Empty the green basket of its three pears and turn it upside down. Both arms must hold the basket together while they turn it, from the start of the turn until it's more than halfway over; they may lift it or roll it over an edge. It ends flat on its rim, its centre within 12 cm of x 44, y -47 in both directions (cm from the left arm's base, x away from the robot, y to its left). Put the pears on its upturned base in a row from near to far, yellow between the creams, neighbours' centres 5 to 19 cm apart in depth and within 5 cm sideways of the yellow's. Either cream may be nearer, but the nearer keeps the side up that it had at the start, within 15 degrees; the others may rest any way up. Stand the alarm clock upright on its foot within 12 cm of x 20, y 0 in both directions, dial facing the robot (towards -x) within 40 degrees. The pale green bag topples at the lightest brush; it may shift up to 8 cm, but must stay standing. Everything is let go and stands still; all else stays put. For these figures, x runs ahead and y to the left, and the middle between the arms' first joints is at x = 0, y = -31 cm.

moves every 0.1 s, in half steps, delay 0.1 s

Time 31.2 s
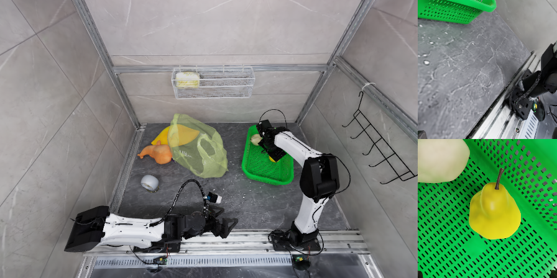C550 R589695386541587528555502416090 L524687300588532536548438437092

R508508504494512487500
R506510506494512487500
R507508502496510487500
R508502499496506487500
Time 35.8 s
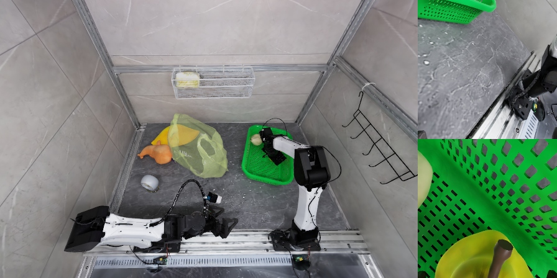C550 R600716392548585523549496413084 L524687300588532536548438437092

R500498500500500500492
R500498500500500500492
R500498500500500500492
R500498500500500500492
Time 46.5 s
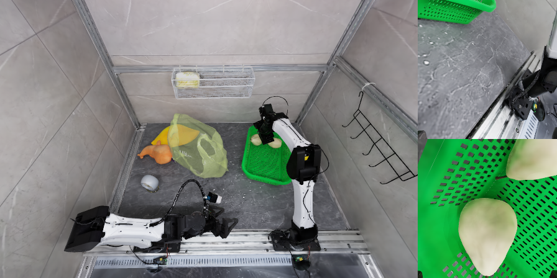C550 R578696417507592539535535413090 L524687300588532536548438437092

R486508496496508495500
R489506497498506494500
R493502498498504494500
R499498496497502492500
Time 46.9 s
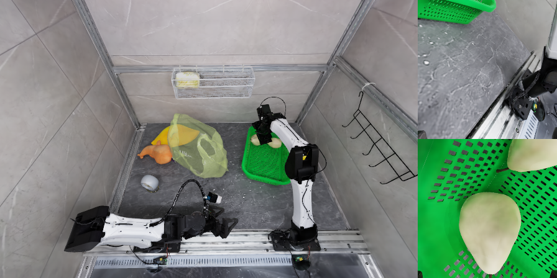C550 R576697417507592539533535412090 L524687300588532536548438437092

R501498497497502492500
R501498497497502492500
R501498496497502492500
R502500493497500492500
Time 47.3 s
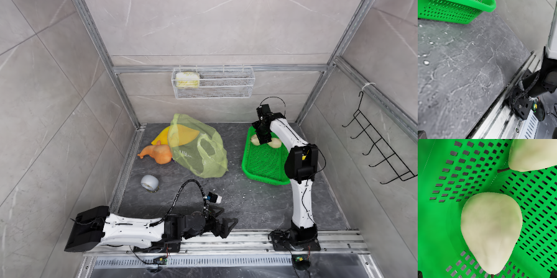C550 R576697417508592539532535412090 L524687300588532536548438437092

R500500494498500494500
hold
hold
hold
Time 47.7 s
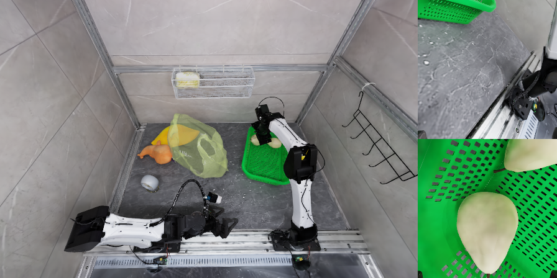C550 R576697416510592538533533412090 L524687300588532536548438437092

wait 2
R501528508
R501556515
R503576522
R506584525
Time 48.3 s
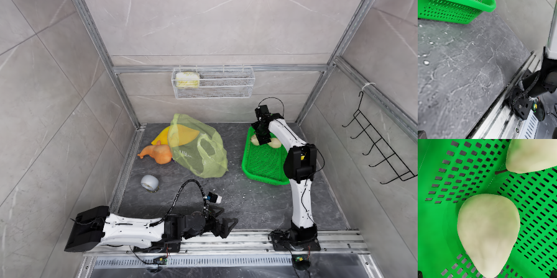C550 R576701417511592538533533412090 L524687300588532536548438437092

R507574527
R504550524
R507536521
R508530518
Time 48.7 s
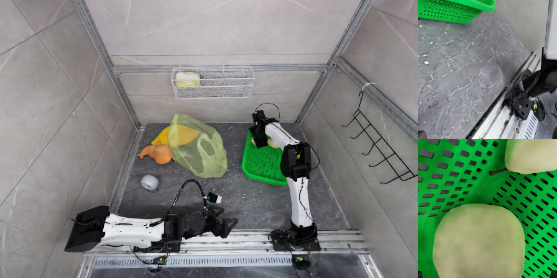C550 R576710420511592537533532411090 L524687300588532536548438437092

R510530516
R509532514
R506532513
R504528513
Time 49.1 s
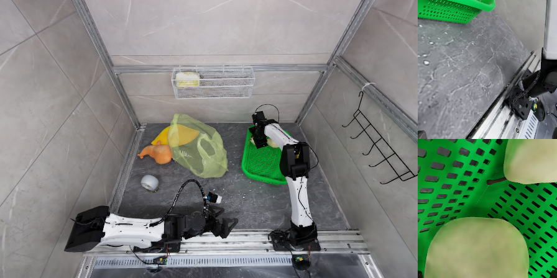C550 R576713422511592537533532411090 L524687300588532536548438437092

R504526513
R504524513
R506518511
R503512509
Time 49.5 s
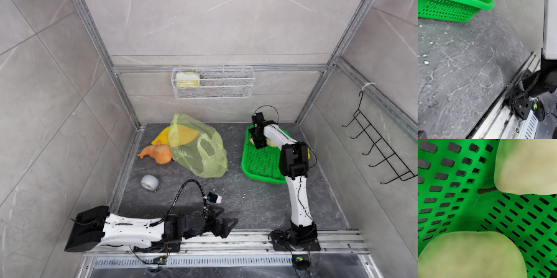C550 R577716423512592537533532411090 L524687300588532536548438437092

R503508508
R503506508
R503506508
R503506508
R502506506
R501506504
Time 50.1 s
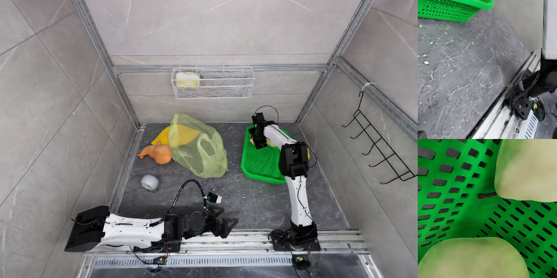C550 R577716423511592538533533412090 L524687300588532536548438437092

R500504500
R499504498
R499504496
R501504496
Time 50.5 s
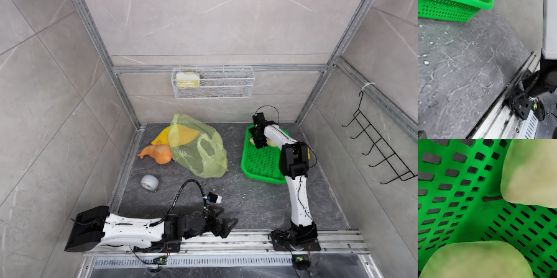C550 R577716424510592539534534412090 L524687300588532536548438437092

R501504496
R501504496
R501504496
hold
hold
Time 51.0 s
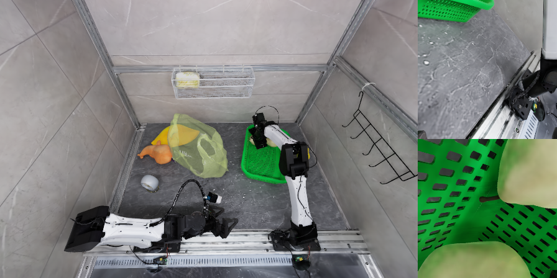C550 R577717424510592538534533412090 L524687300588532536548438437092

hold
R499500498500500500495
R499500498500500500495
R499500498500500500492
R500498500500500500492
R500498500500500500492
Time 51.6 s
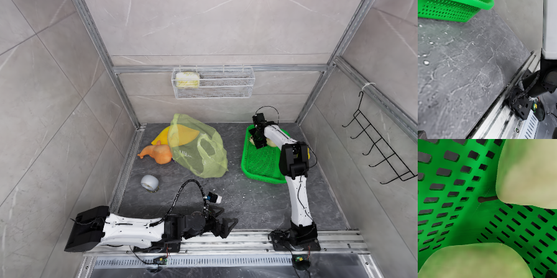C550 R577717424510592538534533412080 L524687300588532536548438437092

R500496500500500500492
R500496500500500500492
R500496500500500500492
R500496500500500500492
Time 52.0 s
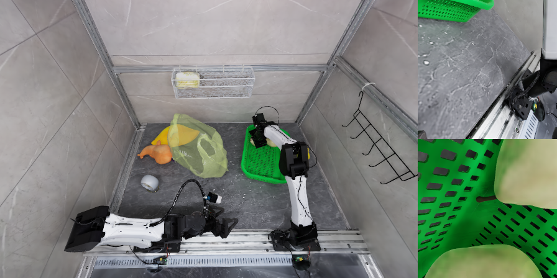C550 R577718423510592538534533412069 L524687300588532536548438437092

R500496500500500500492
R500496500500500500492
R500496500500500500492
R500496500500500500495
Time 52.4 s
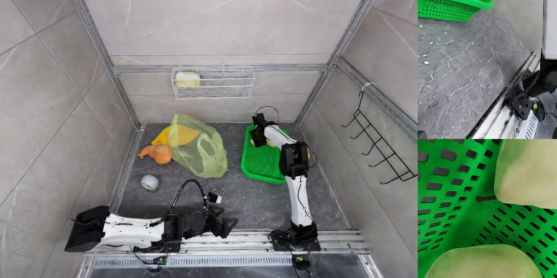C550 R577718423510592538534533412064 L524687300588532536548438437092

R500496500500500500495
R500496500500500500506
hold
R499496503
R499496503
R499496503
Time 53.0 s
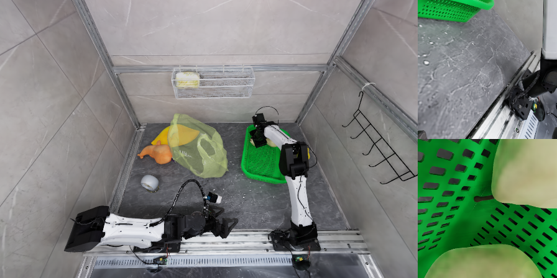C550 R577718423510592537534532412064 L524687300588532536548438437092

R499496504
R499496504
R499496504
hold
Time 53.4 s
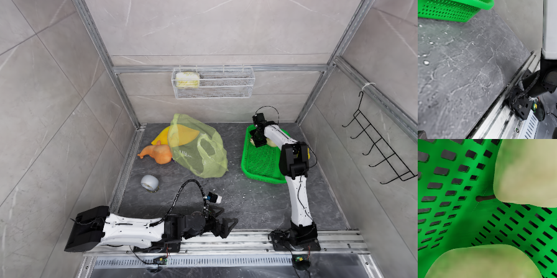C550 R577717423510592538534533412064 L524687300588532536548438437092

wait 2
R501490496
R502476493
R504440482
R506402473
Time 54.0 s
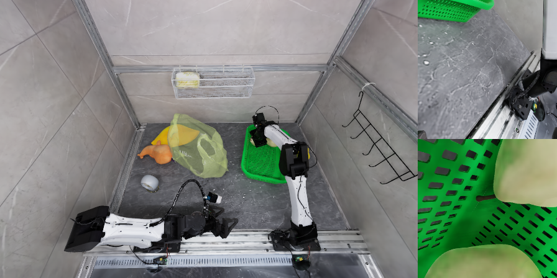C550 R577717422510593536534531411064 L524687300588532536548438437092

R509360465504502501500
R511324463509504501500
R509350472511504501500
R526376458506510500500
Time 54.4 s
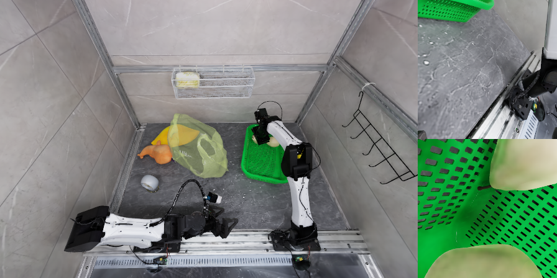C550 R578699419510592538534533412064 L524687300588532536548438437092

R542410437500516500500
R563442424497520499500
R578458417499522498500
R581464422501522497500
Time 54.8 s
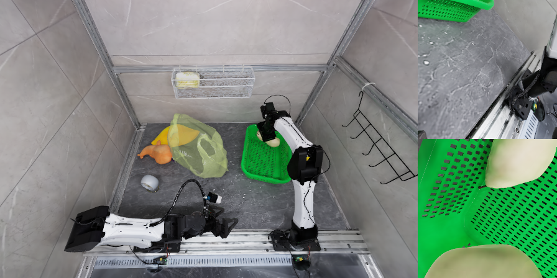C550 R584691409511593534528530409064 L524687300588532536548438437092

R578466436508520497500
R574470445509520497500
R574474444511518496500
R557474462511516496500
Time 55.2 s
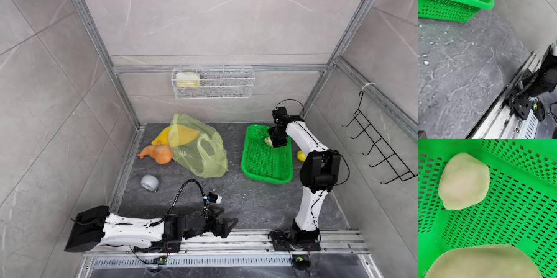C550 R596690398514594531520528406064 L524687300588532536548438437092

R556474460511514496500
R560474459511516496500
R571480442509516497500
R559478455509514497500
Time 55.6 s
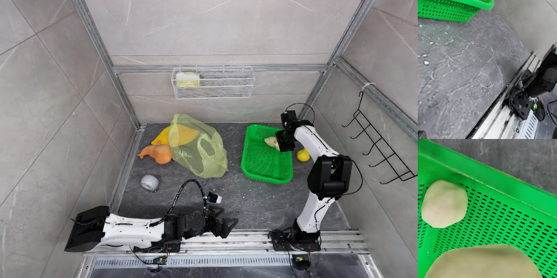C550 R605690391517594531513529405064 L524687300588532536548438437092

R557478456509512497500
R554480454509510497500
R562486441507512496500
R552484453507510496500
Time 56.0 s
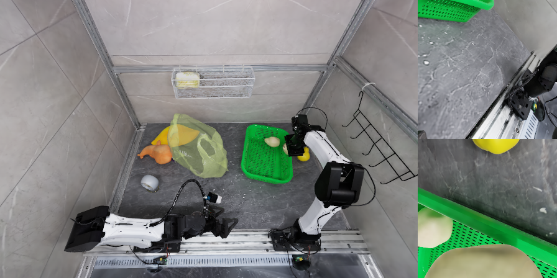C550 R614689383520593530506530405064 L524687300588532536548438437092

R552482453508510497500
R551486451508508497500
R560490440506510498500
R551488451506508498500
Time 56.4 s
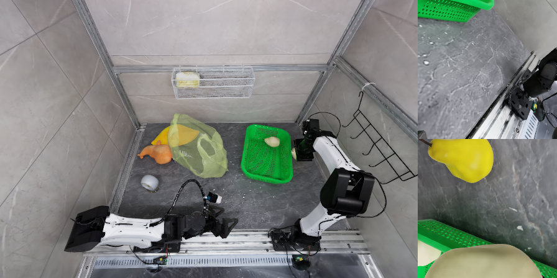C550 R625688374523593529498530405064 L524687300588532536548438437092

R546496455508508497500
R545508453508508497500
R543514452506510498500
R540532463506512498500
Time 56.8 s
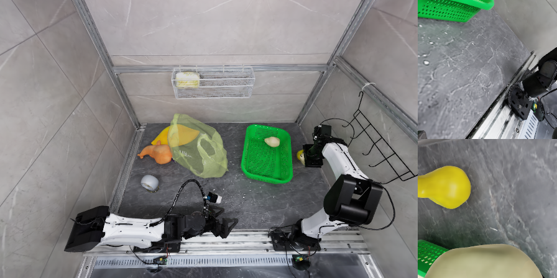C550 R632690367524593527492530405064 L524687300588532536548438437092

R527548478507512496500
R516556486507508496500
R511564494509508497500
R512562504511508494500
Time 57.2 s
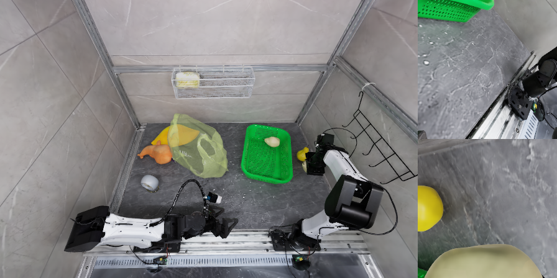C550 R634700363525594525489528405064 L524687300588532536548438437092

R511562509511508494500
R510552509509508495500
R510546509509508495500
R509538508509506495500
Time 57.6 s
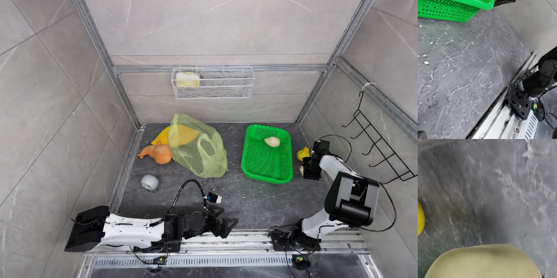C550 R634709363525593526487530406064 L524687300588532536548438437092

R508534504507504496500
R507532502505504496500
R506528500503504497500
R506526498503504497500
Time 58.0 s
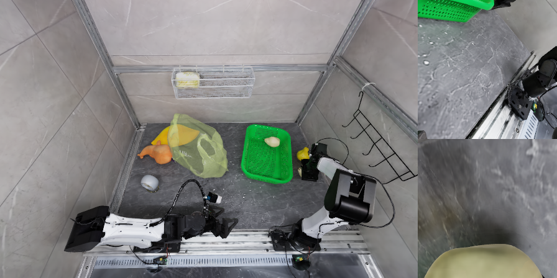C550 R635714364526592528487532406064 L524687300588532536548438437092

R505520496
R504520494
R504522494
R504524492
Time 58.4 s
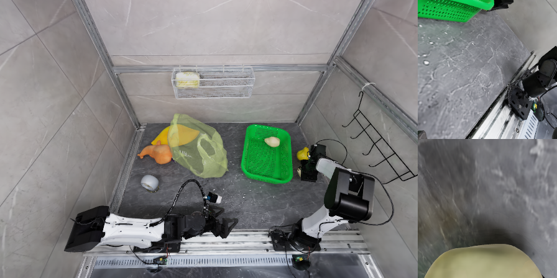C550 R635716365526592529487533407064 L524687300588532536548438437092

R503520491
R504514492
R504508492
R504508492
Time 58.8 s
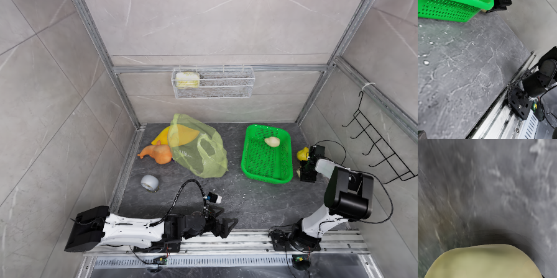C550 R635717365527592529487533407064 L524687300588532536548438437092

R503508491
R503510491
R503508491
R504502494
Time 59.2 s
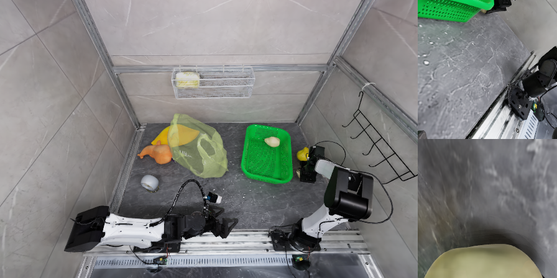C550 R635718364527592528486533407064 L524687300588532536548438437092

R504498499
R504498499
hold
hold
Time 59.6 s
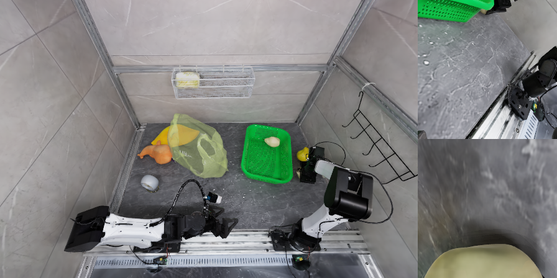C550 R635718364528592528485533407064 L524687300588532536548438437092

hold
hold
hold
R500498500500500500527
R500498500500500500527
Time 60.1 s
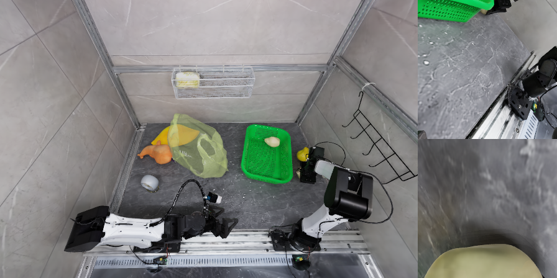C550 R635718364528592529485533407081 L524687300588532536548438437092

R500498500500500500517
hold
hold
hold
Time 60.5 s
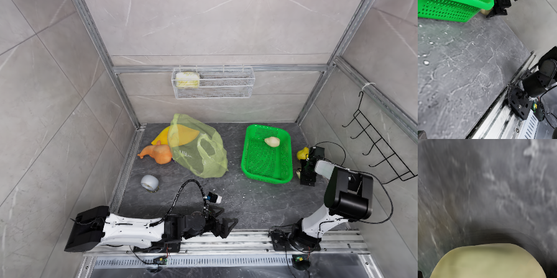C550 R635718363528592528485533407090 L524687300588532536548438437092

R499488496
R499476496
R499442498
R502406506
R504370511
R502356506503498495500
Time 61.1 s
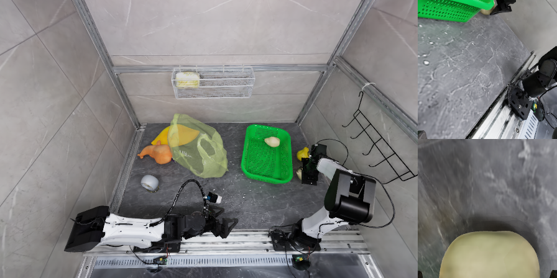C550 R636708364528592529485534407090 L524687300588532536548438437092

R492366501496498493500
R483380499491496492500
R465414514489496491500
R447440530488494489500
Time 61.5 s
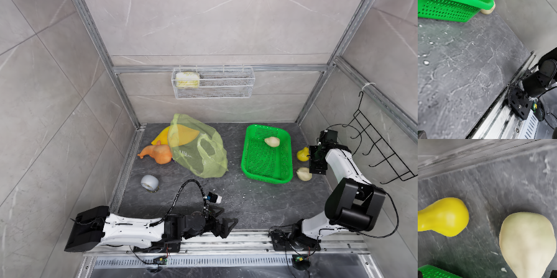C550 R636686367532589531487536408090 L524687300588532536548438437092

R453470529489496491500
R456494538489500491500
R456504546490502491500
R451500561494502487500
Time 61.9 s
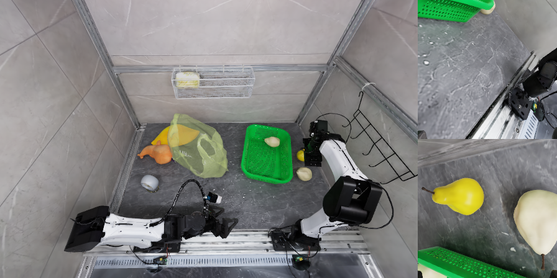C550 R628683373536589527491532406091 L524687300588532536548438437092

R440498573498500488500
R442496572498500488500
R447496568497502486500
R446498567497502486500
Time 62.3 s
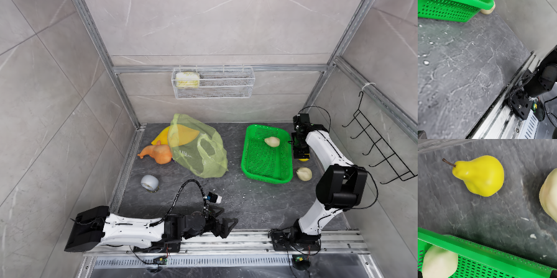C550 R618683385540587528496532405091 L524687300588532536548438437092

R444500565496502487500
R444502565496500487500
R443506563495500485500
R445510561493500485500
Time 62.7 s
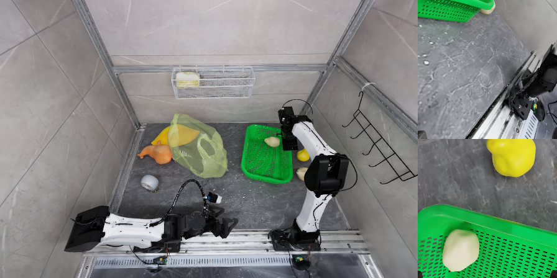C550 R607682399545585528499532405091 L524687300588532536548438437092

R445514556493500485500
R450528551492500484500
R453542543490500484500
R458548537490500484500
